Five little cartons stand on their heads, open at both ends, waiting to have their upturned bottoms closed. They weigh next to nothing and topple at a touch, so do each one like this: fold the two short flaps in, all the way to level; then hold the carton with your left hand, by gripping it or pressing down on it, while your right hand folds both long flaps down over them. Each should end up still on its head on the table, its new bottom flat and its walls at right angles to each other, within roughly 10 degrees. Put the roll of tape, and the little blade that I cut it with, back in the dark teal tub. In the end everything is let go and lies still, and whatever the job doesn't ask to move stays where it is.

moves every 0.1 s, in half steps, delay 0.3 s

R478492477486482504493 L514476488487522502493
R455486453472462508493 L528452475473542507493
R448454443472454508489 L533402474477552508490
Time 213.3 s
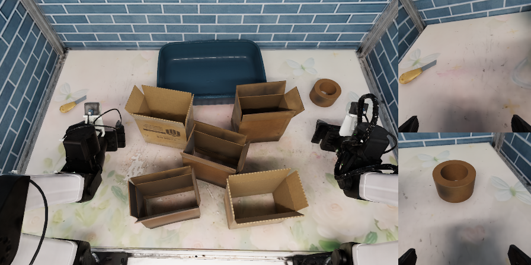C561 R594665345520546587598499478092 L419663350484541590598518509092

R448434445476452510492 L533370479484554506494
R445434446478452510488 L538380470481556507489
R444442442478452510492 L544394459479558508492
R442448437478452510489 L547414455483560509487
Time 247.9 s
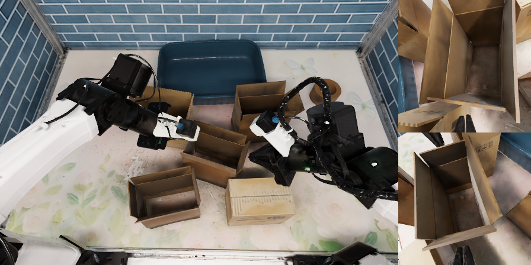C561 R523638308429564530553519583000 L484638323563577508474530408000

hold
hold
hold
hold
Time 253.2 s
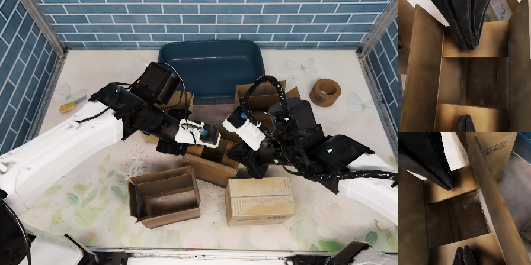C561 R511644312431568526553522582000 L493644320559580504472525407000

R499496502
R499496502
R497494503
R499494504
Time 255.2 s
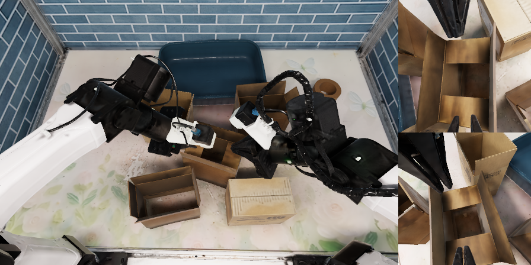C561 R512630310427561533548511587000 L491632316562578504472528408009

R509494511522480490500 L481484494485506508508
R506488514523480492500 L484482499488506505506
R510486536532476497500 L483484489491508503514
R516486559540472497500 L480486477491508502511
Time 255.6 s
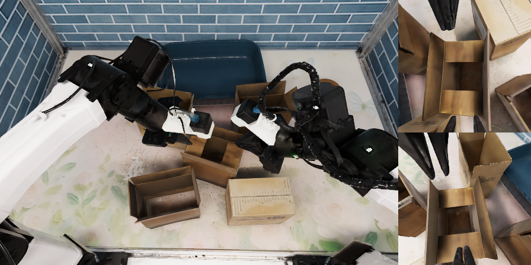C561 R515627312429563533542499591000 L489627316558581496469518406017

R521492577545472497500 L479490465489508501516
R517492582547470497500 L480490461489508501511
R509492559540474497500 L490502478496508499509
R506496542532476497500 L498514493501506496500
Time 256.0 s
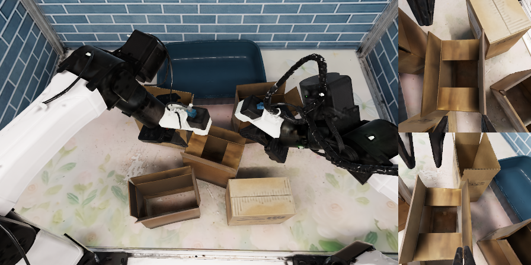C561 R518626319429561536534485593000 L488626315557582491467512406034

R498512514513484498500 L504530501503504497500
R494526500497490497500 L507534506506502495500
R494536492486494498500 L510530507508502494500
R495536490484496499500 L510520507510502495500
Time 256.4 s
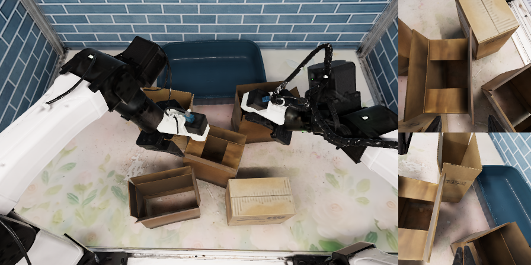C561 R521628329428558539525470592000 L487629312556582485465507406045

R497532489484498499500 L508510502507502496493
R496528486486496498500 L504504499505502497493
R494526486486496498500 L502504492
R494526486485496500500 L501506490
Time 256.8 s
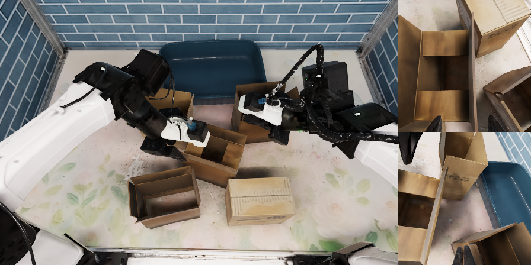C561 R521632330429560536523472593000 L487636313556582486465507407043

R492524485487496500500 L500506487500502500500
R491520487487496500500 L499502489
R490520484487496500500 L501500490500502500500
R491518487489496501500 L498496491
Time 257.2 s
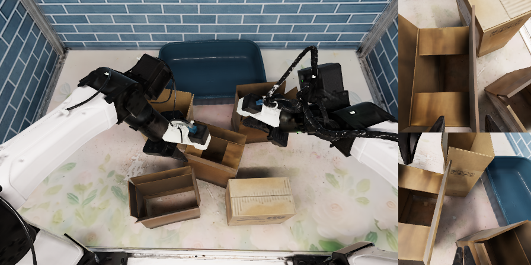C561 R521635329430563533523476594000 L487640312556582485465507407038

R493512488491498502500 L500492492
R495508490493498502500 L500492494
R495508490493498502500 L500492494
R495508490494498500500 L500492494
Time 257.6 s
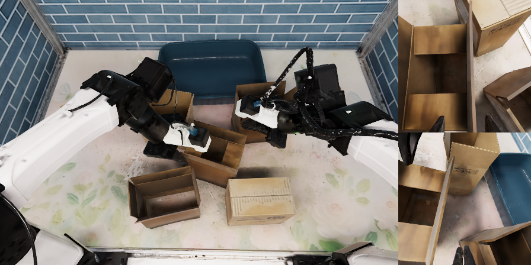C561 R521636328430564531522478595000 L488640312556582485465507407038

R495508490494498500500 L500492494
R495508490494498500500 L500492494
R498506493 L499492496
R499504496 L499492498
R499502496 L498494499
L498496499
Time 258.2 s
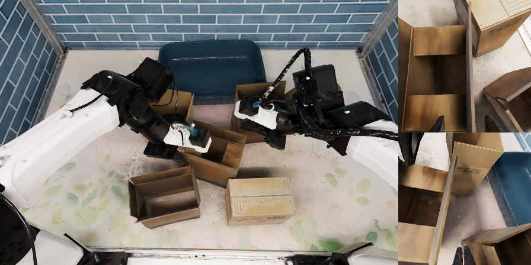C561 R520637328430565529522480596000 L488640312556582484464507407038

hold
hold
hold
L499500498500500500461
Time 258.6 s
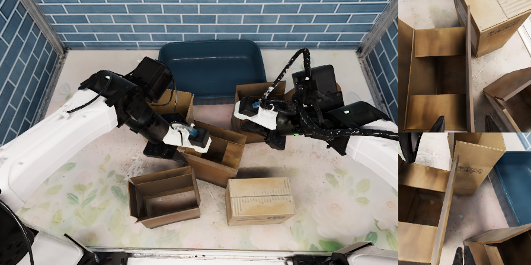C561 R520637327430565529521481596000 L488639311556581485464508407038

L499500498500500500461
R499500498499498502500 L499500498500500500484
R498500493498498501500
R492502477489492507500
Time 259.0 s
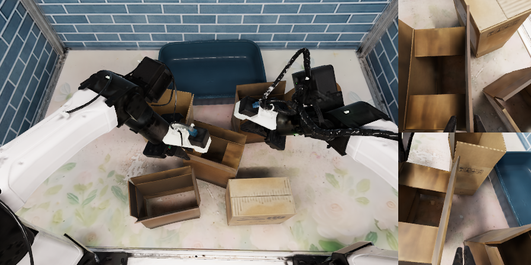C561 R520637327430565528521481596000 L488639311556581485464508407008

R487502459480488511500
R482504447476484512500
R480504440471482512500
R481508438472484510500
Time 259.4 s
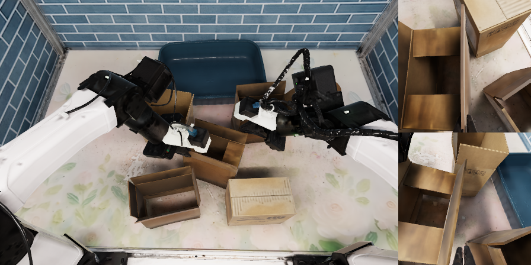C561 R519637326428564526520484597000 L488639311556581485464508407001

R480510440472484508500
R485524458475488501500
R493540475476494497500
R499548489477498493500
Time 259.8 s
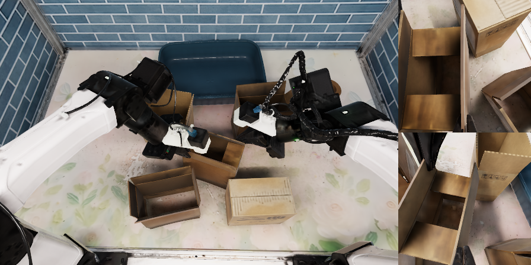C561 R517637318423562513513496599000 L487639311556581485464507407001

R502546494481498492500
R504532495487498496500
R503522497493500496500
R506492493505502497500
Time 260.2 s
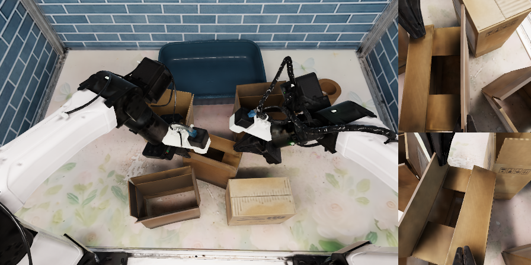C561 R515643315423564503510507599000 L487639311556581485464507407001

R507462492515502500500
R511434484524502505500 L501498502502500501536
R513412479531502507500 L501498502502500501536
R511434483525502506500 L501498502502500501523
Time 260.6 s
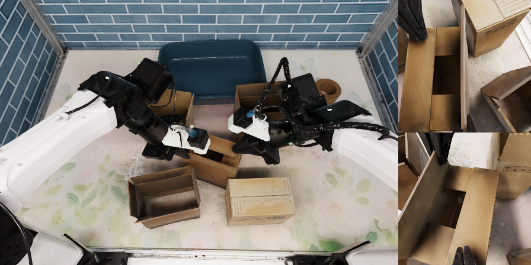C561 R514643315422563501509509599000 L487640310556582484464507407001

R503456482514500502500
R497472482506496500500
R491476481506496502500
R487468480510498503500
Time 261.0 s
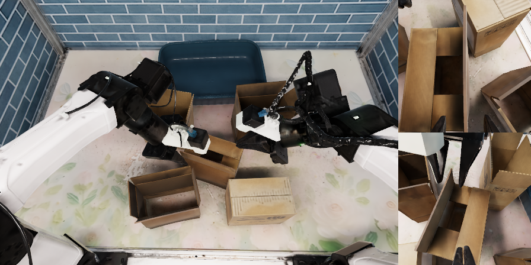C561 R515630312419557510509495599000 L487640311556582484464507407036

R480470469511500503500 L491478489502500499500
R475476459511500503500 L483458474506500495500
R473490452510502503500 L475432478499498502500
R474500453508506500500 L469418486489494509500
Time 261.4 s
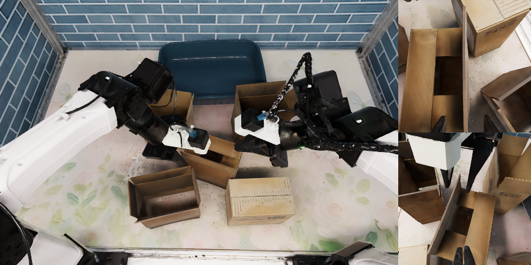C561 R513628309418557508506495600000 L487639310556581484464507407036

R483500472506508500500 L474442496483494514500
R488496484508510500500 L479484508482488518500
R490496491508510500500 L485526516479480521500
R486500483508506500500 L491534531483474522500
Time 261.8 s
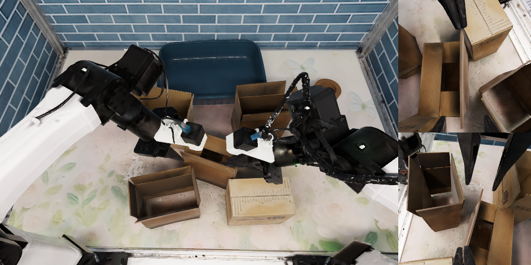C561 R507626297417555505501493600000 L486623309559580490465514407036

R485498481508506502500 L498526543490470520500
R480498475510504503500 L508524565493462523500
R476498468511500503500 L515530582492456527500
R483496480511502503500 L511532568491464522500
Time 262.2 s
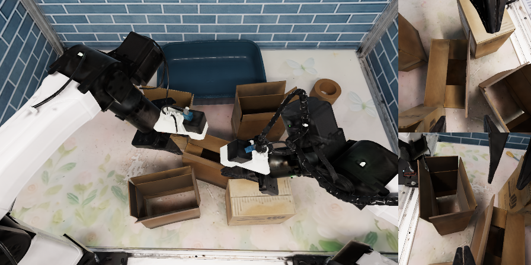C561 R505626293417555505501492600000 L485624312554584490472506404036

R485502500508504500500 L518540564491462522500
R487508515505504497500 L523538563493458523500
R485522521502504494500 L540542554499456518483
R487532523500502494500 L547552537502456515483
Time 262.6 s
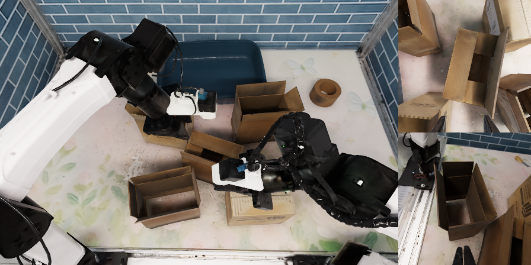C561 R501627287416554503498491600000 L488626321548588496487503401036

R491520522 L530548519501464511491
R496512520505504497500 L522552511499470510480
R499510518505504497500 L512550508500476508480
R501514519 L509546505500480508494
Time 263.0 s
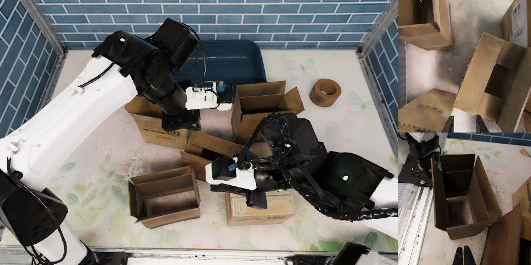C561 R500632288419558500497496600000 L495630325541591504504503400020

R501514519503502497500 L508538502502484507500
R501510517 L507524504503488505500
R504510516505502497500 L501522504503492505500
R504508516504502499500 L496520505501494504500
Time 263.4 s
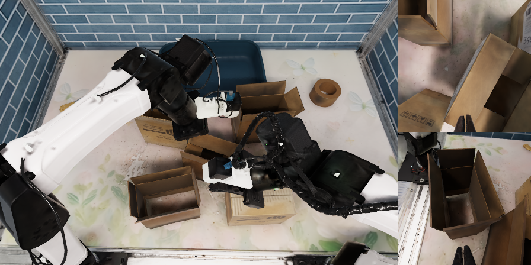C561 R499634288419559499497497600000 L497637324537593506512501401000

R506510516503504497500 L495526503498498508500
R505512518 L495528503496500507500
R506514516501502496500 L496530501495500509500
R506510516 L494532500493500508500
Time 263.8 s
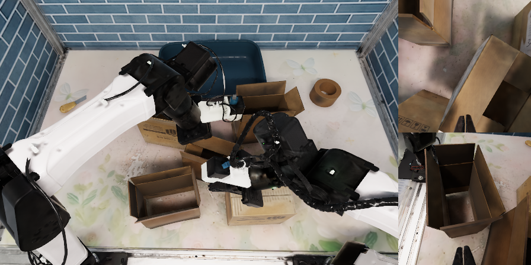C561 R499635289420560499497498600000 L498638324536593506514502401000

R505504512 L494530500493500508500
R503498509 L496530501495500509500
R502496507 L495530503496500507500
R502496509 L495530503496500507500
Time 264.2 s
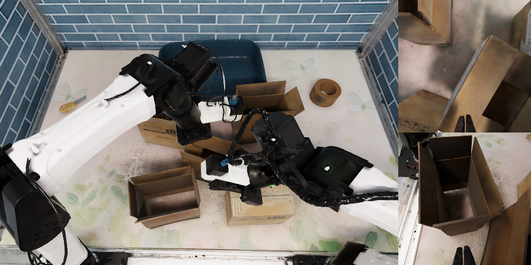C561 R500638290422562498498500600000 L498638324536593506514501401000

R502496509 L495530503496500507500
R502496507 L495528503496500507500
R501496504 L495524503496500505500
R499496504 L497512503
R499496502
